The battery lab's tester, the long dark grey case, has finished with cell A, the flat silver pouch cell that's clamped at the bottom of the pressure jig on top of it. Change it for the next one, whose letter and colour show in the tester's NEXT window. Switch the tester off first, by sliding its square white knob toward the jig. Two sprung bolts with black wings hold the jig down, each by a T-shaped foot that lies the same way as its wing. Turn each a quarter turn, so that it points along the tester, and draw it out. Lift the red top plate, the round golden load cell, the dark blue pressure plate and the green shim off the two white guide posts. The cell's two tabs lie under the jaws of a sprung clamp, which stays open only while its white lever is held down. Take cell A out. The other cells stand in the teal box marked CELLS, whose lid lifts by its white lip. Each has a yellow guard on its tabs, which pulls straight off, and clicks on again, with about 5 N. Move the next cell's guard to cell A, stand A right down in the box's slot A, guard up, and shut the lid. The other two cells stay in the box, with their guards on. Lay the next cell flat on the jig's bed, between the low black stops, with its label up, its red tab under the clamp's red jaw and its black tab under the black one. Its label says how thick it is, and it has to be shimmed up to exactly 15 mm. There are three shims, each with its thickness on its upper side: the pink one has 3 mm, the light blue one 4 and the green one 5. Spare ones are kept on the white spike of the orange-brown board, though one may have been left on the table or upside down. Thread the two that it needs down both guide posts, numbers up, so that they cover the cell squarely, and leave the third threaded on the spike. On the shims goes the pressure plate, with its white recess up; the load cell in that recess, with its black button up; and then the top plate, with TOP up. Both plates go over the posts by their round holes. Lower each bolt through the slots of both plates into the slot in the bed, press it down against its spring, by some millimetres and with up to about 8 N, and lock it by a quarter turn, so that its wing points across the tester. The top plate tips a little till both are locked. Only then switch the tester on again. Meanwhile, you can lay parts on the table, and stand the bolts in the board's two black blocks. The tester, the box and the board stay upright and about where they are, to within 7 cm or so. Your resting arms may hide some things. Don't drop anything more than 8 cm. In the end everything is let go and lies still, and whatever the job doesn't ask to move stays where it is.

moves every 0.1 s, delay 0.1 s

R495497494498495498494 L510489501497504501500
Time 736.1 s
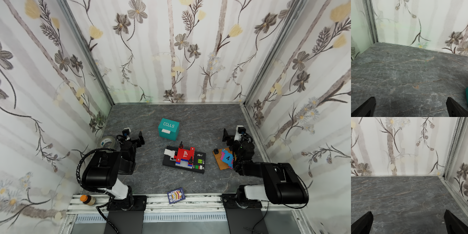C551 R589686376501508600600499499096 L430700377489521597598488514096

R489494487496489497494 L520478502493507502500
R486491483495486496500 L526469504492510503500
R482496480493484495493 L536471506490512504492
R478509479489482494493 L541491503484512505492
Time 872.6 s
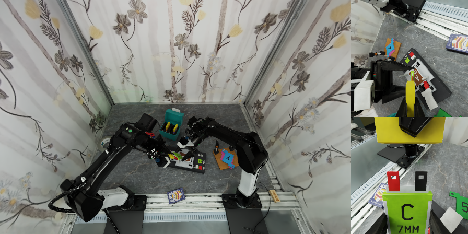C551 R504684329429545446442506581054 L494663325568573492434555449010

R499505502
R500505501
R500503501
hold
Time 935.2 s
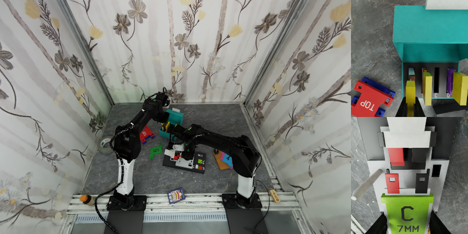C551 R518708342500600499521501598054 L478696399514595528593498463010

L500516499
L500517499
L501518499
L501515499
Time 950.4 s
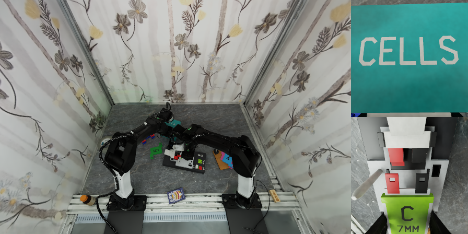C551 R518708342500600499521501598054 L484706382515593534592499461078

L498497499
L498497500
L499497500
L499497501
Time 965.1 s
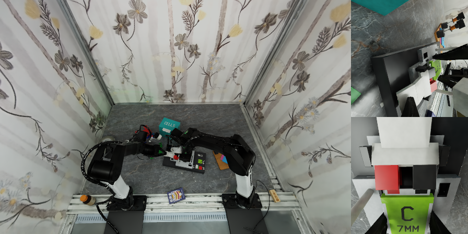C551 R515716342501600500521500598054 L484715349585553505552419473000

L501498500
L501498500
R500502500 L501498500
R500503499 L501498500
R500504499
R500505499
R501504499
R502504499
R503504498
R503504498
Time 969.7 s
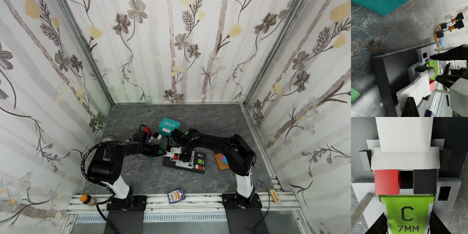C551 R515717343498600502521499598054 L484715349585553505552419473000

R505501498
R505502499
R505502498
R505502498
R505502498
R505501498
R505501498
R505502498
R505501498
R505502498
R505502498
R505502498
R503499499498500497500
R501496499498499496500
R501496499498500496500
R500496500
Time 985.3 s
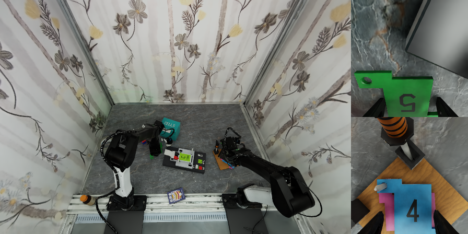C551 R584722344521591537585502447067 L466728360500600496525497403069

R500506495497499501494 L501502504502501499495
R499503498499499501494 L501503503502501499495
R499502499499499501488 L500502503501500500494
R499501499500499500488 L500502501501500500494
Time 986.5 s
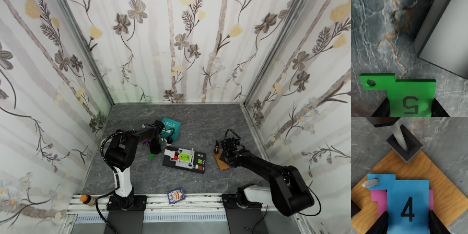C551 R584724343520592535585501447053 L466728362501600499525499403054

L499501497499500500507
L499501497
L499501497
L499501497
L499501497
L499502497
L499501497
L499501497
L499501497
L499501497
L499502497
L499501497
L499501497
L499501497
L499501497
L499501497
L499501497
R499489501 L500490498
R499479502 L500479499
R500464502 L501463499499502500500
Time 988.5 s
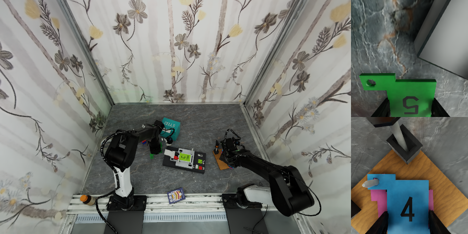C551 R584724342520592534585501447053 L466728362501600499525499403054

R500452504 L501447500500503500500
R499439506 L511430502503508500500
R500431507 L520417499506512499500
R501449502 L518432497505510499500
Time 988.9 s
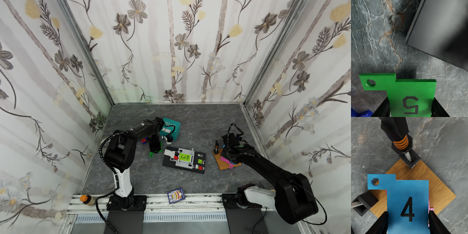C551 R583710345519591536585503448053 L468719361500600495522495403054

R502453508497500498500 L527440488504511500500
R502454514495500497500 L534447482503512501500
R500460528496500498500 L542452481504512501500
R498470536 L543457484505511500500
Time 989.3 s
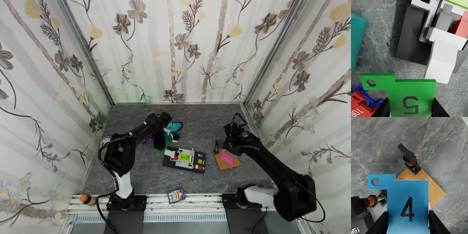C551 R582693352520591535585502448053 L482702357501600497505497400054

R498486534 L537466486504507501500
R499492524 L523475491503503501500
R498498527 L525481492504503501500
R497503531 L528483491504504501500
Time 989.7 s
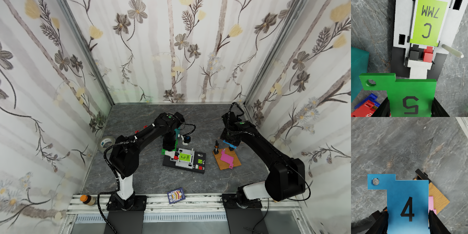C551 R582693361521593531585498448053 L493697352501600497496497400054

R496509539 L537481490505506501500
R496505535504500500500 L531482495506505500500
R496506536506500500500 L529486495506504500500
R496509537506501500500 L528490495506504500500
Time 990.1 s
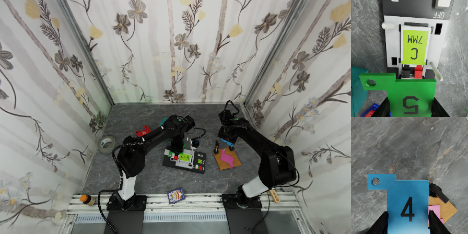C551 R581700368522594528585496448053 L504697347500600497487497401054

R496515541506501500500 L536493493506506500500
R497510535506501500500 L530492495507505499500
R498512532506501500500 L519495500507503499500
R498514533507500501500 L510498506507500499500
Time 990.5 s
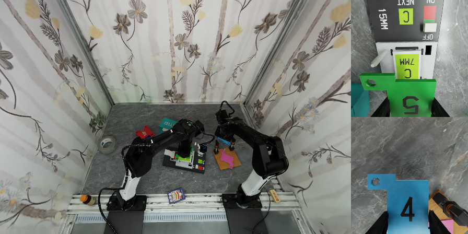C551 R580708374522594527585495448053 L513699343499600496480496402054

R498521535506500500500 L509502509507500498500
R498515529506500500500 L507502508507500499500
R498514524506500500500 L505498507506500499500
R498511521506501501500 L504492507507499499500
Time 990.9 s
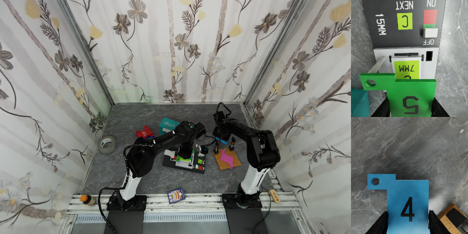C551 R579716380522594527585495448053 L515702343499600497479497402054

R499514518505501500500 L504490508507499498500
R500517514503501500500 L503490507506499499500
R501515511 L502490507506499499500
R501512509 L502489506505499499500
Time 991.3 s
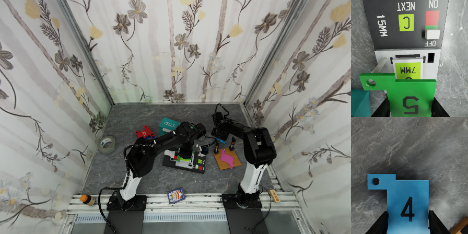C551 R578722384522593530585497448053 L515703343499600499479499402054

R502508507 L502490505504499498500
R502507506 L503490504503500498500
R502507505 L503490503503500497500
R502508504 L503491502502500498500
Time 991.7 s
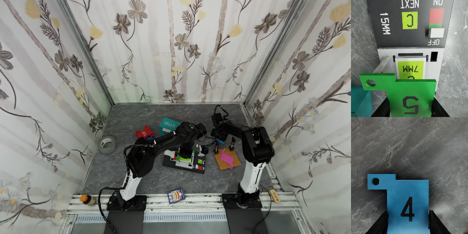C551 R578725385521593531585498448053 L515702344498600502479501402054

R502509503 L501493501
R502507503 L501494500
R502505502 L499495499
R503504501 L499497499
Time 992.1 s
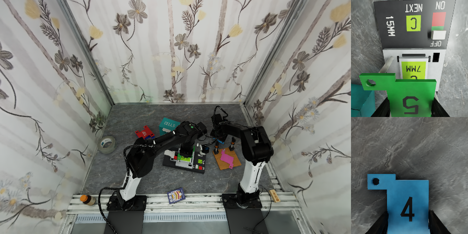C551 R578726386521592532585499448053 L516701345500600503479503402054

R503504500 L499499499
R503504499
R503504499
R503503499
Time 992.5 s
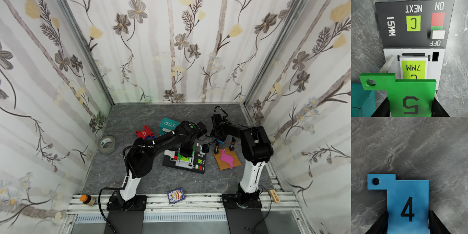C551 R578727387521592533585499448053 L516700345500600503479503402054

R503503498
R502503497
R502503497
R502503497
R502503497
R502503497
R502502496
R502502496 L500505498498500499500
R502502496 L499509497496499499500
R502502496 L499509496496499499500
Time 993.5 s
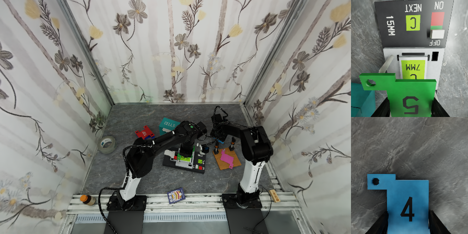C551 R578727387521592534585500448053 L516700344500600503479503402054

R502502496 L499509497496499499500
R502502496 L498512498497499500500
R502502496 L498514499
R501502497 L498517499
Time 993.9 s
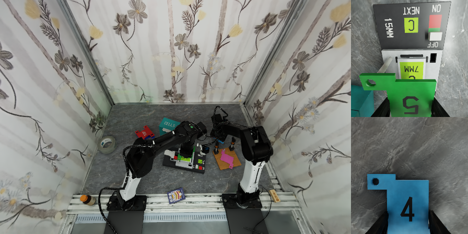C551 R578727387521592534585500448053 L516701344501600501479501402054

R501502498 L498518500
R501502498 L498523500
R501501498 L499527500
R501501498 L499524500
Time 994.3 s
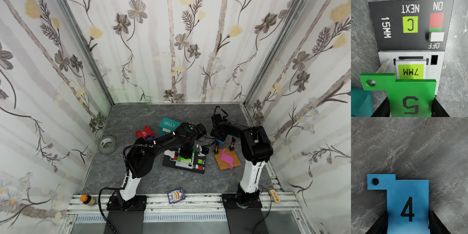C551 R578727387521592534585500448053 L516705344500600501480501402054

R501501498 L500524500
R501501498 L500523500
R501501498 L500524499
R501501498 L500523499
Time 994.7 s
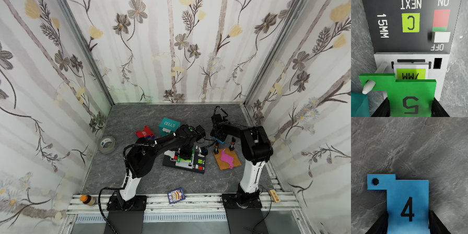C551 R578727387521592534585500448053 L516708344500600501480502402054

R501501498 L500520499
R501501498 L500520499
R501501498 L500522499
R501501498 L499524499497500500500
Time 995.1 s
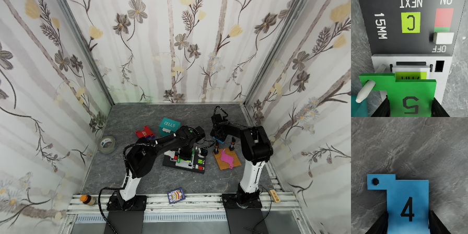C551 R578727387521592534585500448053 L516710344501600502480502402054

R501501498 L499523499497500500500
R501501498 L499520499497500500500
R501501498 L499518499497500500500
R501501498 L499517498497500501500
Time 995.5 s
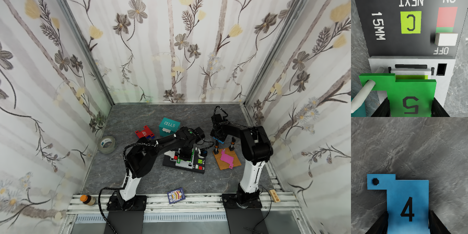C551 R578727387521592534585499448053 L516711344501600502480502402054

R501501498 L498516498497500501500
L498516498497500501500
L498515498497500501500
L499511498497500501500
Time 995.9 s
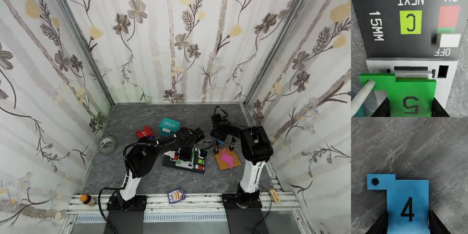C551 R578727387521592533585499448053 L516714344501600501481501402054

L500505499
hold
hold
hold
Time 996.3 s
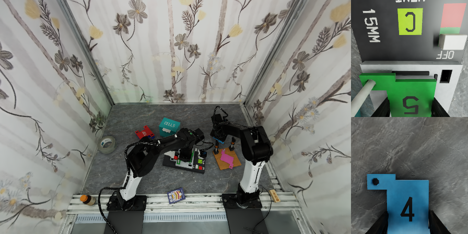C551 R578727387521592533585499448053 L516715344501600500481500402054

hold
hold
hold
R500501499499500500515 L499500499500500500514
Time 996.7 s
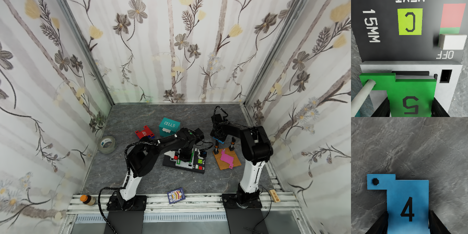C551 R578727387522592533585499447053 L516715344501600500481500402054

R500501499499500500515 L499500499500500500510
R499500500500499500510 L499500500500500500506
R495500504502499502500 L498499501
R495500504503499502500 L498499502
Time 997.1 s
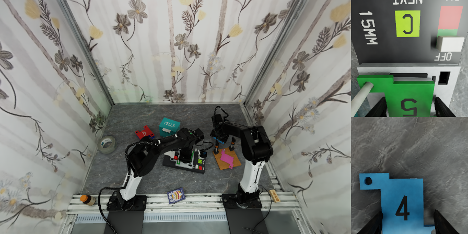C551 R580727386523592531584496447067 L516716343501600498480498402065

R495500504503499502500 L498499502
R495500504502498502500 L498499501
R495500504502498502500 L499499501
R495500504502499502500 L499499501
R495500504503499502500 L499498502
R495500504502499502500 L499498502
R495485505502501503500 L499488501
R495471506502503503500 L499478501
R495459505502510507500 L500464501
R492448510505516511500 L502451502
R489438517510522514500 L501459501
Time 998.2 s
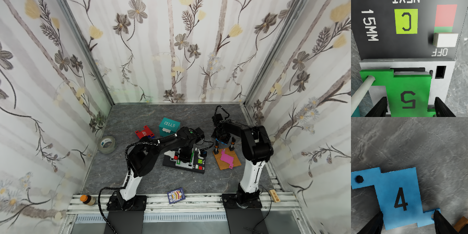C551 R583724379526595516580488441067 L516710344501600498481498402065

R486434518513525516500 L497472499
R485434512513526517500 L495484497
R486434506514526517500 L497488498
R487436501515527518500 L500488500
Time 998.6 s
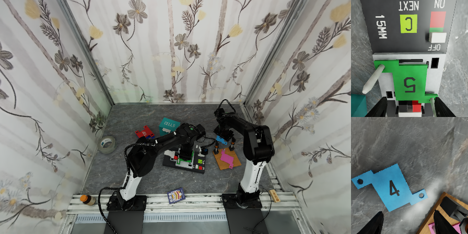C551 R583714377523597507563490423067 L516707343500600497481497402065

R488439497515527518500 L501488501
R488446493515527518500 L501488502
R488451490515527517500 L502489502
R489460488515527517500 L501493501
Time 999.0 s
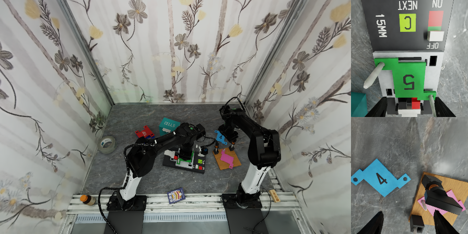C551 R584705369517599502543494410067 L515705343500600498481498402065

R490469483514527517500 L501498500
R491480481513528517500
R490485483513527517500 L500502500
R490491487514527516500 L500502501
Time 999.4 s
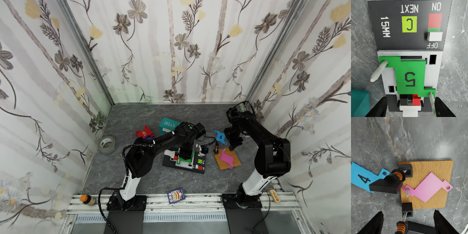C551 R586701357509600496516495401067 L516703343501600499481499402065

R490495490515527516500 L500502501
R490500494515527516500
R490504499516527516500
R490507508517525515500
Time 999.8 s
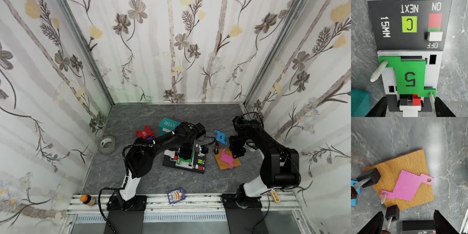C551 R587705343498600491488491401067 L516703343501600499481499402065

R489508515518523513500
R489505522519519511500
R490502528520514509500
R491500532520510508500
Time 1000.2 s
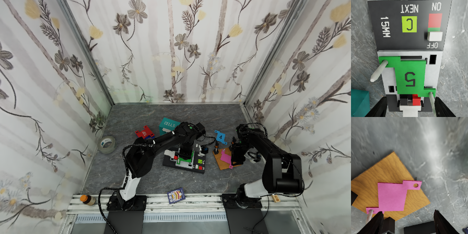C551 R587712336489599490466487407067 L516703343501600499480499402065

R491498534520508506500
R491497534519506506500
R492496533519505505500
R493496532518504505500
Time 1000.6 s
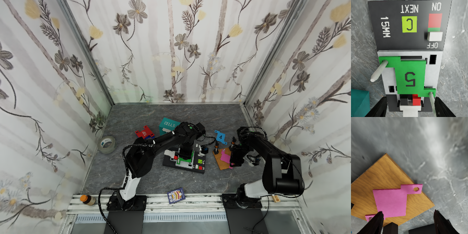C551 R586716336486599493458487410067 L516703343502600499480499402065

R493496531517504505500
R493496531517504504500
R493494531517502504500
R493492530517501504500
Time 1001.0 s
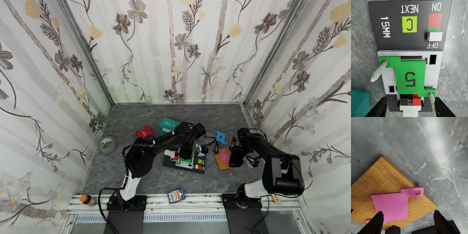C551 R586718336484599494455488412067 L516703343502600499480499402065

R493490531517500503500
R494489531516500503500
R494489530516500503500
R493489530516500503500
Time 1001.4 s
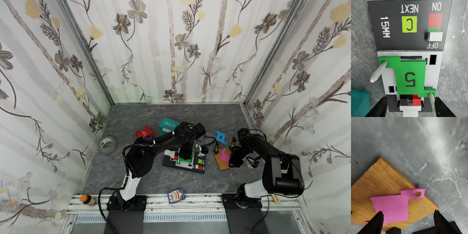C551 R586719336484599496454489412067 L516703343501600499480499402065

R494489528515500503500
R496490525513500502500
R498493519510500501500
R500495514506500500500
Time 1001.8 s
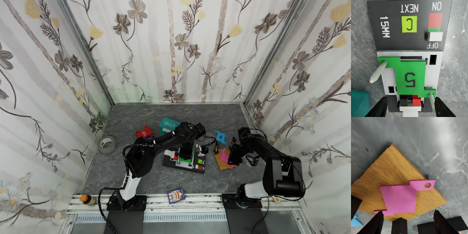C551 R585717340481598504453495412067 L516703343501600499480499402065

R500496509504499499500
R501497506
R500498504
R501498502
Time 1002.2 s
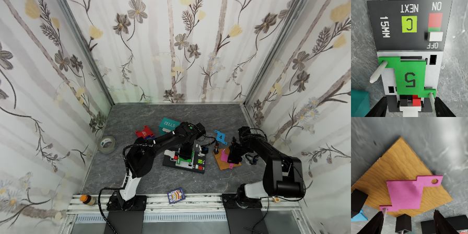C551 R585716343481598508453498412067 L516703343501600499480499402065

hold
hold
hold
hold
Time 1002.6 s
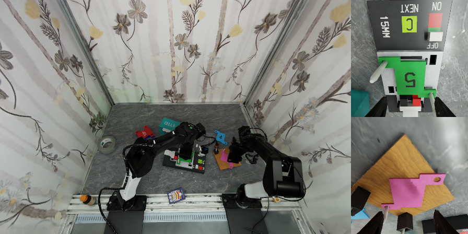C551 R585716343481598509453499411067 L516703343501600499480499402065

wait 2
R501508501500500500500
R501514503501501499500
R502519503
R501520500
R501522496
R501520494498501500500
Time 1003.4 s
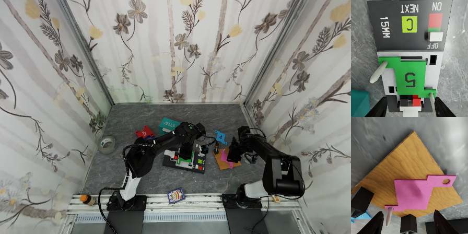C551 R585718346482598511454502411067 L516703343501600499480499402065

R501521493
R500521491
R500520492
R500519492
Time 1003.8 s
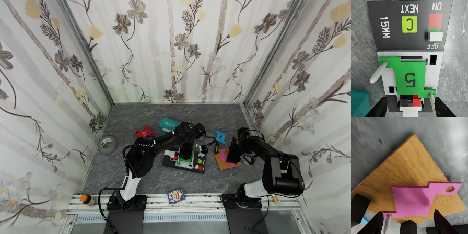C551 R585721345482598512454502411067 L516703343501600499480499402065

R500517492
R500515492
R500513492
R500511492497501500500
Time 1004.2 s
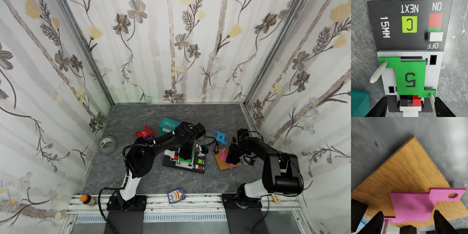C551 R585723345482597513454503412067 L516703343501600499480499402065

R500511491497501500500
R500512491496501500500
R500509492497501500500
R501505497498501500494
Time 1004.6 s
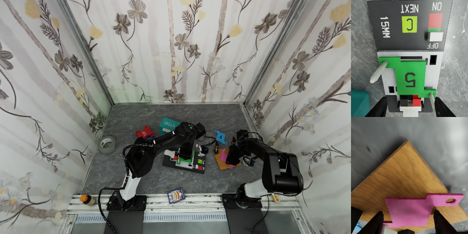C551 R585725344482598511453501412067 L516703343501600499480499402065

R501502499500501500494
R501502499500501499488
R501502499500500499488
R501502499500500499488
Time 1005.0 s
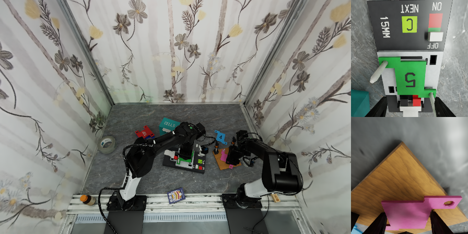C551 R585725343481598511453500412054 L516703343501600499480499402065

R501502499500500499488
R501502499500500499494
R501502499500500499494
R501502499500500499494
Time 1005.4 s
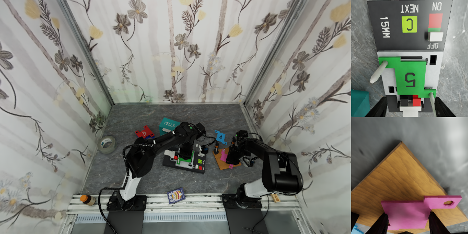C551 R585725343481598511453500412053 L516703343501600499480499402065

R501502499500500499504
R501502499
R501502499
R501502499
R501502499
R501502499
R501502499
R501502499
R501502499
R501502499
R501502499
R501502499
R501490500 L500490500502503493500
R501479501 L501480501503506486500
R501466502502497499500 L500470501505509480507
R501453504506495500500 L502458503506510475507
